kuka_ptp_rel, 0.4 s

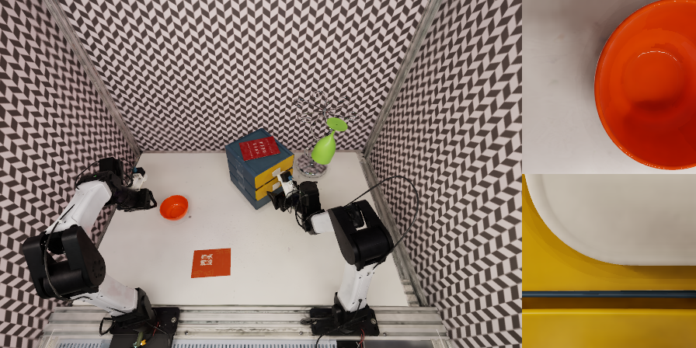R joints 17 106 42 46 -23 -6, 433 -110 110, 73 62 -30, 64 -77 -3, 69. L joints 15 90 72 -55 14 11, 341 356 141, 32 -16 -93, 1 -99 17, 44. Camera -118 -63 870, 64 1 -77, 1 -100 -1

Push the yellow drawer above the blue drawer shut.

R: PTP_REL {A1 0.01, A2 -0.14, A3 0.19, A4 -0.48, A5 0.11, A6 0.05}
R: GRIP(69.5)
L: GRIP(45.4)
